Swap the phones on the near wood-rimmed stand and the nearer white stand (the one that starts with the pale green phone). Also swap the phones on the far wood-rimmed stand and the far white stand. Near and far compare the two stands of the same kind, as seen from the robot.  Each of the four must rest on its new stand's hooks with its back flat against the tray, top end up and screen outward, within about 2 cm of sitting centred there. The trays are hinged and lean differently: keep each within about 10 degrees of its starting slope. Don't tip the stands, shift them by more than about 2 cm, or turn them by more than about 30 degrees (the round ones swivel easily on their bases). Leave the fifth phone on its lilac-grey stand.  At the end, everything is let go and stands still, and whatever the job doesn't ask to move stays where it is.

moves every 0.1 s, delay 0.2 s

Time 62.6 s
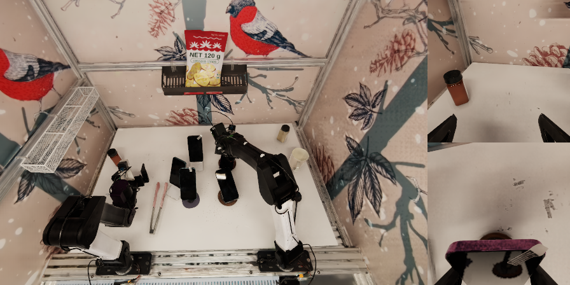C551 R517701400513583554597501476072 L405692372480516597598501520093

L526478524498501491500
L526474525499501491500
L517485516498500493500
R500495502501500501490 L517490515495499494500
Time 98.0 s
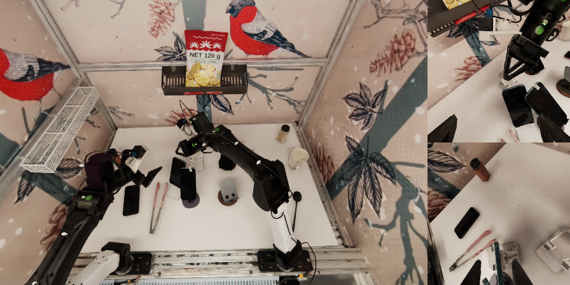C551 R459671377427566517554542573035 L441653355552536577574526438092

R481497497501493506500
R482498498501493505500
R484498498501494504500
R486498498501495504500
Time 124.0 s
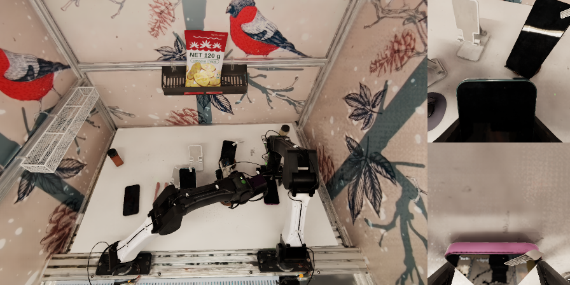C551 R566724363501596471600498496091 L510697358473566571594501534071

L502505501
L502505501
L501504500
L501504500
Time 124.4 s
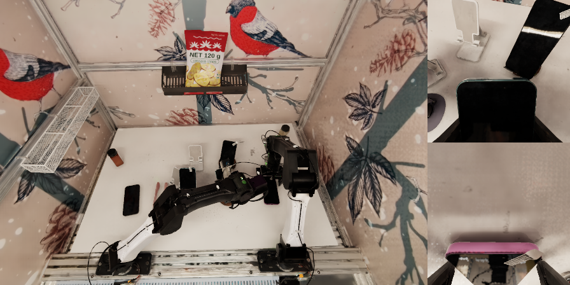C551 R566724363501596471600498496091 L510697358473564572594501535071

L501504499
L501504499
L500504499
L500504499
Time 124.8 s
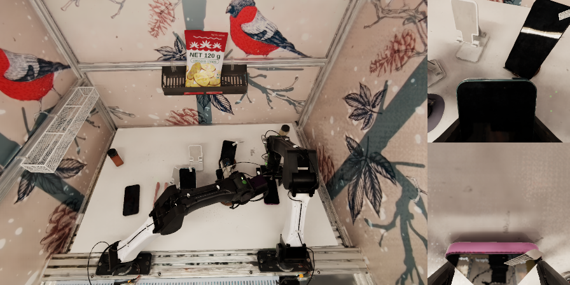C551 R566724363501596471600498496091 L510698359473564572594501535071

L500504499
L500504499
L500503499
L500503499
L500503499
L500503499
R500501501500500500464 L500505499
R500501501500500500464 L500507499
R501500500499500500481 L500508499
R501500499499500500485 L500509499
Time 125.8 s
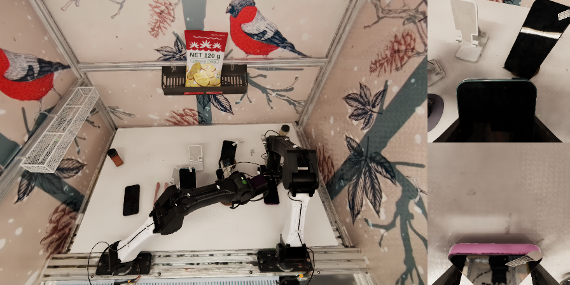C551 R566724364501596472600498496071 L511698359473564572594500535071

R502500499499500500485 L499509499
R501500499499500500485 L498507499
L498500500
L498500500
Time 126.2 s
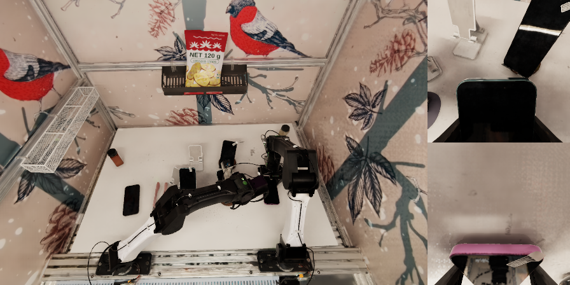C551 R566724364501596472600498496071 L511700358474565571594500535071

L498500500
R501501498 L498501500
R500501497
R500501497 L498501500
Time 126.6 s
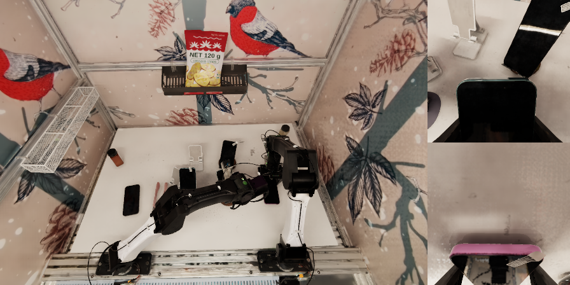C551 R566724364501596472600497496071 L511700358474565571594500535071

R499501497 L498500500
R499501497
R499501497
R500501497
R500501497
R499501497
R499501498
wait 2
L498500500500501501522
L498500500500501501522
L499499500500500500517
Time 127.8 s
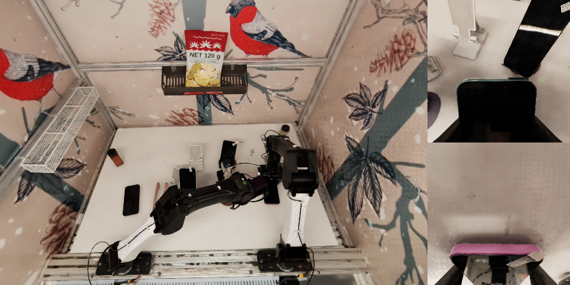C551 R566724364501596472600497496071 L511700358474565571594501535075

L503491502
L503489502502500497500
L503490502502500497500
L501485496502499499500
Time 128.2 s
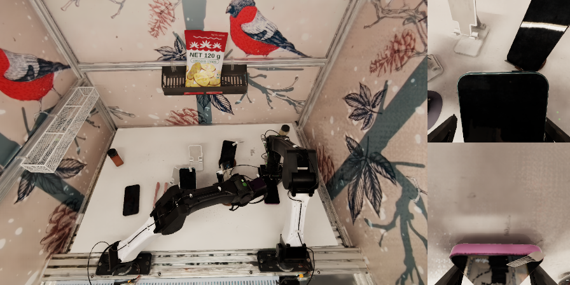C551 R566724364501596472600498497071 L510703358472566570594503534092

L499481489501499501500
L503472481500500501500
L507470472499501501500
L505478477
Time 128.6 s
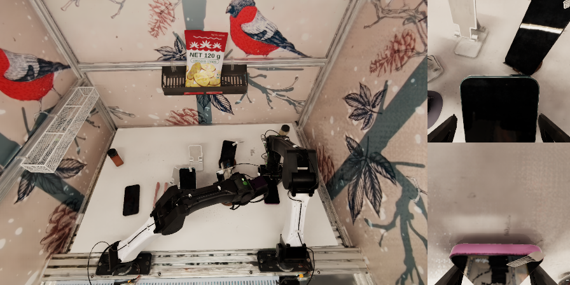C551 R566724364501596472600498497071 L512698357474566570594501534092

R500496499500500500490 L494480489497500501500
R500492500501500500490 L482482502494500502500
R500487501502500500490 L477473510493500499500
R500482504504500499490 L473461515493501496500
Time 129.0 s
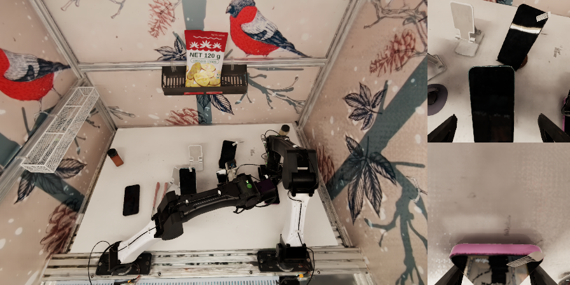C551 R566724364501596472600498497071 L515690351478567571595499531092

R500476507507500500490 L470451515494502494500
R500470511510501500490 L470450513494503494500
R500470511510501500490 L479466508495503496500
R498459517514501500490 L471471511493505497500
